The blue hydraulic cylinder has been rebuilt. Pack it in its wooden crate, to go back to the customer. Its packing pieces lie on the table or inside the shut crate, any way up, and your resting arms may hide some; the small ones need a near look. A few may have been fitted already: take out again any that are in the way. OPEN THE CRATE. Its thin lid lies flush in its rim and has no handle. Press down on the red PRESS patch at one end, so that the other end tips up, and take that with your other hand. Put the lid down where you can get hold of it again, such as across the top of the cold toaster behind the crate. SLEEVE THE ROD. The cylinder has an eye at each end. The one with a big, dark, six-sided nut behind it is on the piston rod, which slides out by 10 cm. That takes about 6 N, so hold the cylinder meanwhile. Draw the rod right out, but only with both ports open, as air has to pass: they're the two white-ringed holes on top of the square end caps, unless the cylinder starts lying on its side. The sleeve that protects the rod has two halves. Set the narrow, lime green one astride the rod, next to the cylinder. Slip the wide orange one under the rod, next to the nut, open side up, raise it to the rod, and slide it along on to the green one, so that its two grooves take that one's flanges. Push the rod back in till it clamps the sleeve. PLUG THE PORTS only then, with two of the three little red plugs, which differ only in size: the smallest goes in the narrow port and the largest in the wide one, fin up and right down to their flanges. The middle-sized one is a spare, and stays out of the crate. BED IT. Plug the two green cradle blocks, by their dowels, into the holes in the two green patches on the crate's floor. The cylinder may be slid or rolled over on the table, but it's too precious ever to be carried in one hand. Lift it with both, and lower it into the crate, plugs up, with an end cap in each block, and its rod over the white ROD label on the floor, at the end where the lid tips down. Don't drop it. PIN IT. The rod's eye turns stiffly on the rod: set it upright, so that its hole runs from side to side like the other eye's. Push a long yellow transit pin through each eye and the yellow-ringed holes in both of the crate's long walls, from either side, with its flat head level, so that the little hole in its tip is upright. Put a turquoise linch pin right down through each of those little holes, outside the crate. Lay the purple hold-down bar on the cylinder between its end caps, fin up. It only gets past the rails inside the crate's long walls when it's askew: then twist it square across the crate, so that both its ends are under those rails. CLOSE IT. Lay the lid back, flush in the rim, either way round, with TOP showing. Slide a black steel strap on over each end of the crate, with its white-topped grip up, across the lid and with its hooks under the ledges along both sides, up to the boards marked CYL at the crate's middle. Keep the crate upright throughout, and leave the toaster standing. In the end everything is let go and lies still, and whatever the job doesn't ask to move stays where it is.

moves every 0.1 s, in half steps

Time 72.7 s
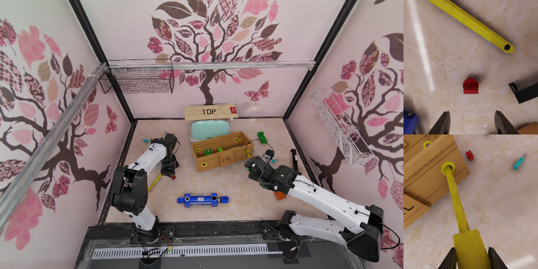C550 R567680341509578562593516466033 L458703350501600501496499600045

R500496503
R501504498498494499504 L500498500500498500489
R505512494495486496500 L500498500500498500489
R506520490494480495500 L500500500500498500493
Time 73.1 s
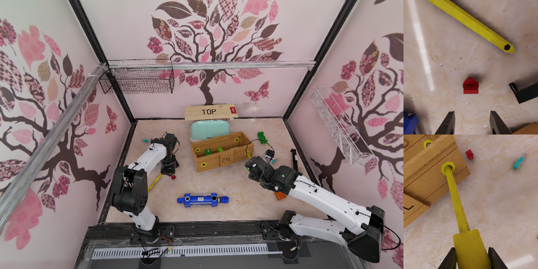C550 R568680341508578562593515468033 L458703350501600501496499600035

R510528488492478494500
R509534486490476494500
R509538486486474491500
R507542485485472490500 L511488509503516503500
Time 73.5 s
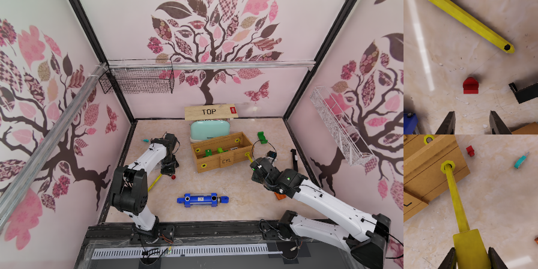C550 R570682340504579561595516473033 L458703350501600501496499600035

R506546484485472487500 L519478518505532507500
R507550482483470486500 L528470529508546509500
R507550485486470486500 L534464534510556513500
R507546488486468486500 L534464531510558513500
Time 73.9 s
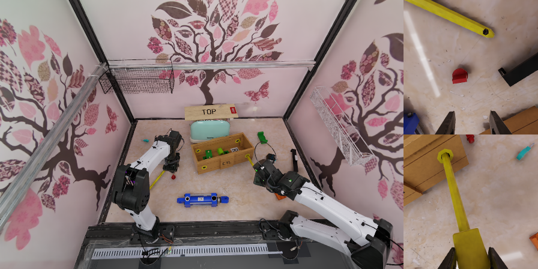C550 R572687337502583556597512480033 L462699354498600505514496599035

R506540492489470488500 L532466527508558515500
R505536494491470489500 L531468526508558515500
R504534495494470492500 L533468525508558515500
R504532498495472493500 L535468527508556515500
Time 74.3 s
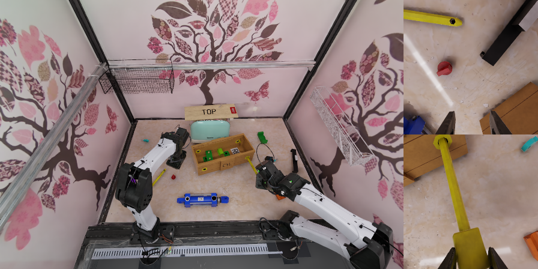C550 R574693335500587550599506489033 L468695358494599510540493591035

R503530500495472493500 L538468526508556515500
R500530500494472495500 L539470528510556516500
R500530500495472496500 L541472526511556515500
R499528502495474496500 L543472526511556515500
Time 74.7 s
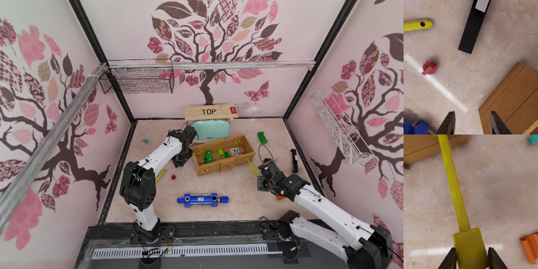C550 R576697334499589545600502497033 L475691361492598516562493578035

R499528502497476497500 L543472526513556516500
R499528502496476499500 L548472527513556516500
R500534500494478500500 L549474525513554516500
R496526502496482502500 L536480522511540512500
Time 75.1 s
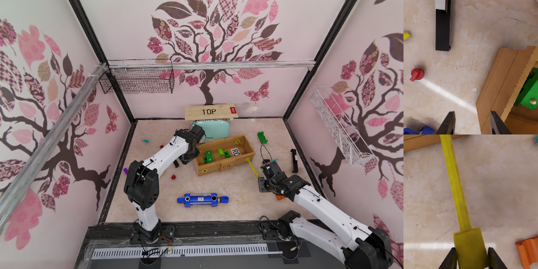C550 R578700334498590543600500505032 L482689363491597522580494560035

R494526500496484502500 L531482519511536512500
R494528500496484502500 L530482517511532509500
R496530499495484503500 L534480518512530507500
R496528499495486503500 L536480520512528507500
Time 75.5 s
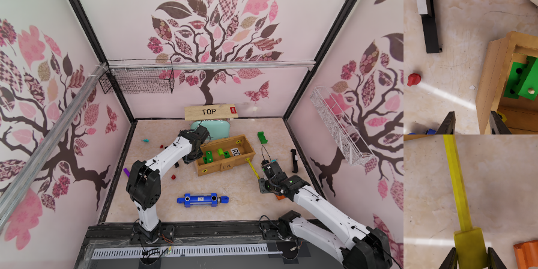C550 R579702333497591541599498511031 L486688363489596525588497548034

R494524500496488505500 L532482521510526506500
R493522502496490505500 L529484522510524506500
R493522502496490505500 L527484520512522505500
R492522504496492505500 L529484519512522505500
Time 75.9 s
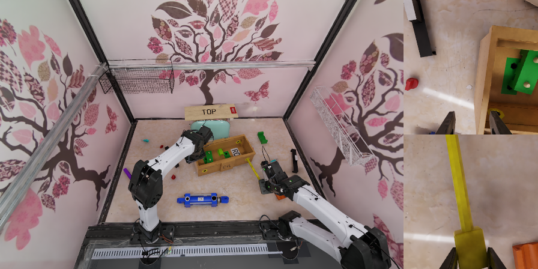C550 R580704333497592538599497515031 L489688364489596527592500539034

R492522504498492506500 L529482519512522505500
R492518504500494506500 L525484521512516502500
R491514505500496506500 L517484520510512501500
R491510505502498507500 L515486520510508501500
